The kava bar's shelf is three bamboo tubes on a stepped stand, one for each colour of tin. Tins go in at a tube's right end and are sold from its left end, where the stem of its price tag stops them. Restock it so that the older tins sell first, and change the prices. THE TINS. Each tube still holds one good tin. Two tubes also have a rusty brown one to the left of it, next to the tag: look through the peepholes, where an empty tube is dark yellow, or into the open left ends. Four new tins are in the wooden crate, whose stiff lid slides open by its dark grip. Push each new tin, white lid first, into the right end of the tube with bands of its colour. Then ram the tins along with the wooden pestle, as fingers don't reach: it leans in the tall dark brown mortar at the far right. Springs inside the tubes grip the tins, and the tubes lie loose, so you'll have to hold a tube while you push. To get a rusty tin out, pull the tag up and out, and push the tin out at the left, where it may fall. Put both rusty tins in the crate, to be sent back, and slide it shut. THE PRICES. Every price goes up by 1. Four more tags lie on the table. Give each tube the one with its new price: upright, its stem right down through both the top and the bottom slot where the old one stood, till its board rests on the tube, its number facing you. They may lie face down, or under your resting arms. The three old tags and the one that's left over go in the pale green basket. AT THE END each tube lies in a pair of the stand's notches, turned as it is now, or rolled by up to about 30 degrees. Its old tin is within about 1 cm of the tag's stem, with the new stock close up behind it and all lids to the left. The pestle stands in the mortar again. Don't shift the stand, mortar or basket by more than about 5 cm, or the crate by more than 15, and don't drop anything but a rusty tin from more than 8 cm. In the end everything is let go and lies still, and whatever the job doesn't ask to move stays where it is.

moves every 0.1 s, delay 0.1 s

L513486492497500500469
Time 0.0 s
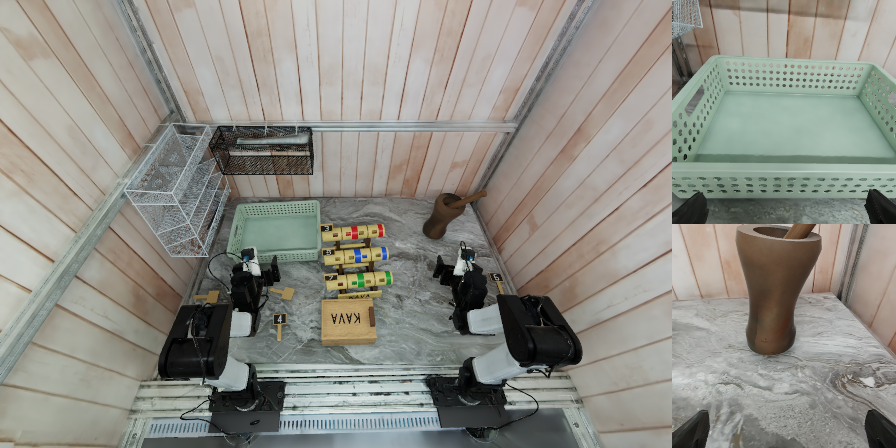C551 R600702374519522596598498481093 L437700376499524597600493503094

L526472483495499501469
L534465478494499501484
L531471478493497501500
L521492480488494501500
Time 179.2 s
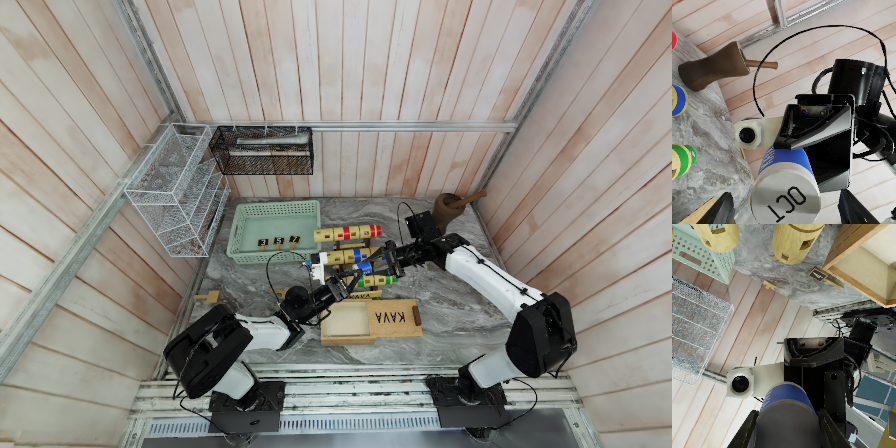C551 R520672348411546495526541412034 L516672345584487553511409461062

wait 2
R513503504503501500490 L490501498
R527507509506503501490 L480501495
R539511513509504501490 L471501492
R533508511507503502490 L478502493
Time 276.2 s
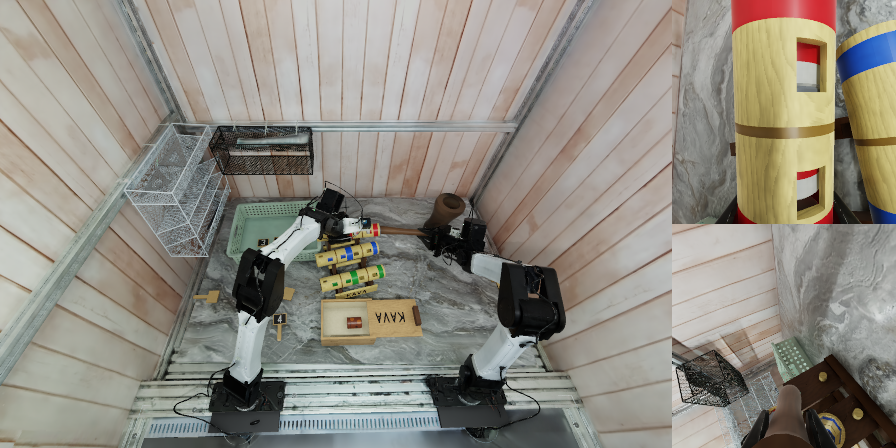C551 R576692397439535571497588453022 L512696398546580539506541409046

R546551478483509494490 L490506507500495501490
R538572483477511492490 L490506507499495501490
R533581487474513492490 L490506507499495501490
R532583489473515492490 L490506507500495501490
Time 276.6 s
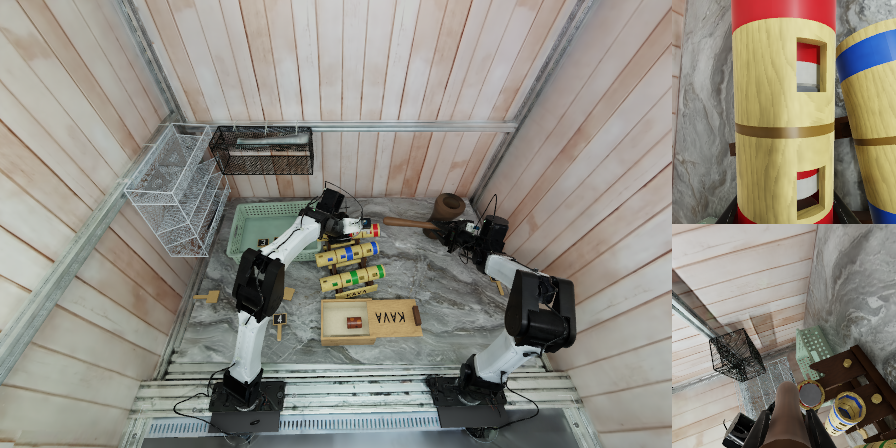C551 R581681394433524571497594465022 L512696398546580539505541409046

R532583491472516492490 L490506507500495501490
R533584492472517491490 L490506507500495501490
R534584492472517491490 L490506507499495501490
R531582492472517492490 L490506507499495501490
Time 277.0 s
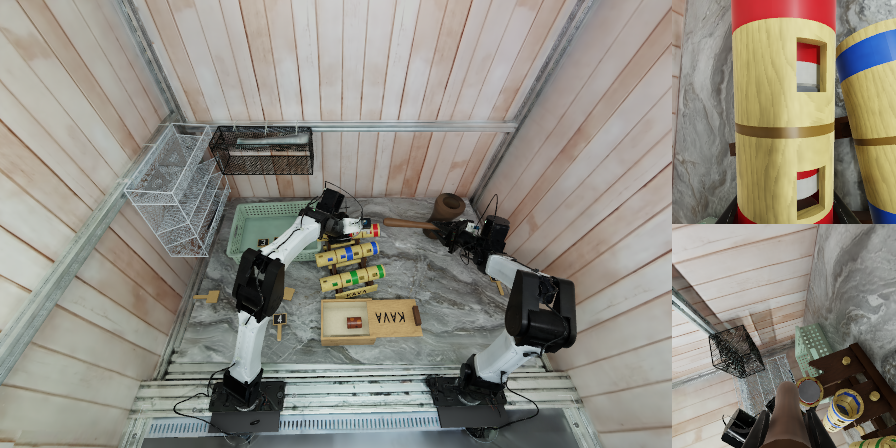C551 R582682394434525571498594465022 L512696398546580539505541409046

R525578492472515493490 L490506507500494501490
R518566492475513494490 L490506507500495501490
R520546492480511495490 L490506507499495501490
R522530492486510495490 L490506507499495501490
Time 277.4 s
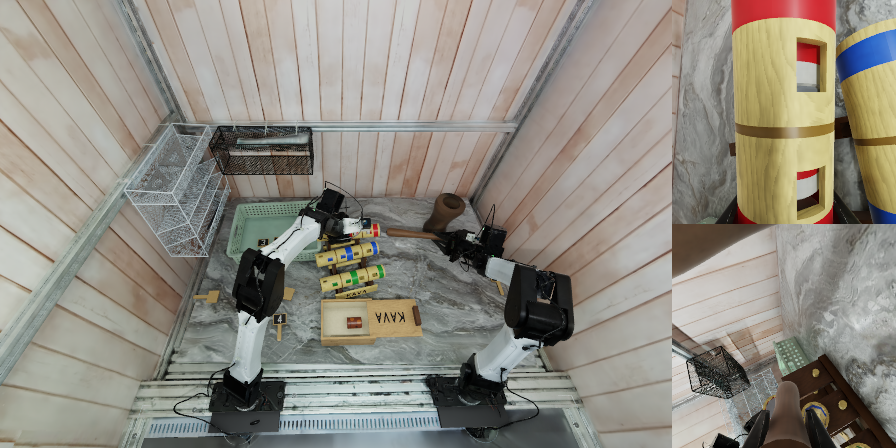C551 R586695392438536570498588453022 L512696398546580539505541409046

R523520493489509496490 L490506507499495501490
R520517493490508497490 L490506507500495501490
R516516493490506498490 L490505507500495501490
R514514493490506498490 L490506507500495501490
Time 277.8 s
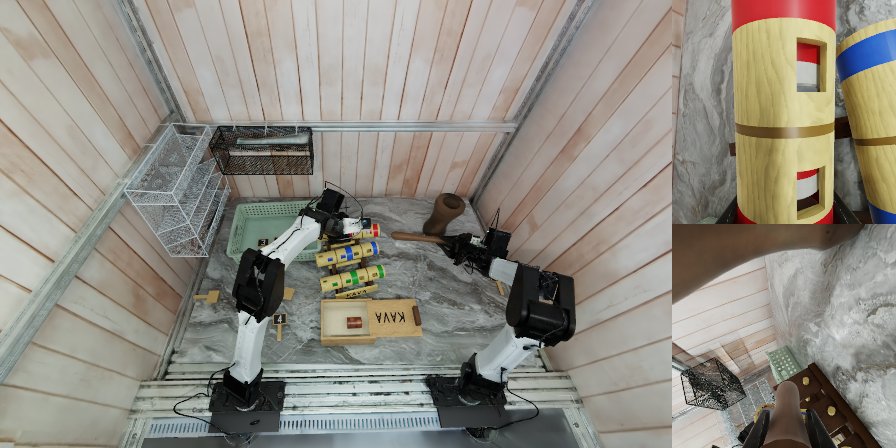C551 R592698391442540571499587451022 L512696398546580539505541409046

R513513492491505499490 L490506507499495501490
R512511493491505499490 L490506507499495501490
R509510494492504499490 L490506507499495501490
R506509495492504500490 L490505507500494501490
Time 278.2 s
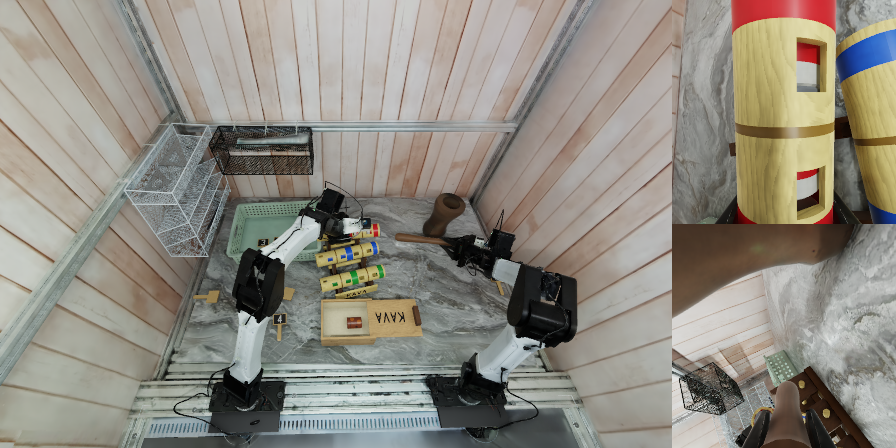C551 R595699390444541572499586450022 L512696398546580539505541409046

R503508496492503500490 L490505507500495501490
R503508496492504500490 L490506507500495501490
R503507496492504500490 L490506507499494501490
R504507497492504500490 L490506507499495501490
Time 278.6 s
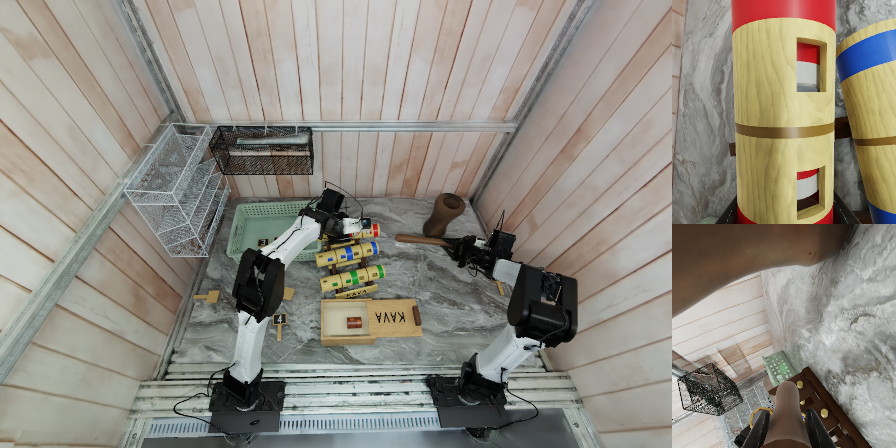C551 R595700389444542571499586449022 L512696398546580539505541409046

R504506497493504500490 L490506507499495501490
R504504499495503500490 L490506507500495501490
R504501500497503499490 L490506507500495501490
R503498502 L490506507500495501490
